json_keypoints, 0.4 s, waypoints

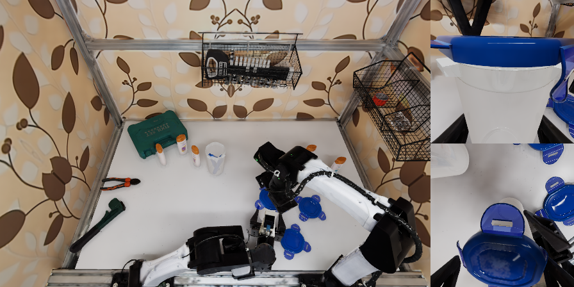R 240 -122 147, 8 3 -100, -87 -48 -9, 94. L 225 -124 65, 97 -25 3, -25 -97 8, 73. Camera -119 61 887, 63 1 -78, 0 -100 -1
{"right": {"points": [230.4, -125.8, 266.5, 290.2, -94.8, 152.0, 190.7, -149.2, 141.9]}, "left": {"points": [109.2, -95.0, 61.9, 214.0, -169.2, 69.0, 236.9, -79.8, 61.9]}}

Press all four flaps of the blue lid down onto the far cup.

{"right": {"points": [240.9, -121.9, 248.5, 286.5, -97.8, 126.0, 186.3, -152.4, 131.2]}, "left": {"points": [107.3, -89.1, 42.4, 212.9, -159.1, 36.8, 233.7, -80.3, 42.1]}}
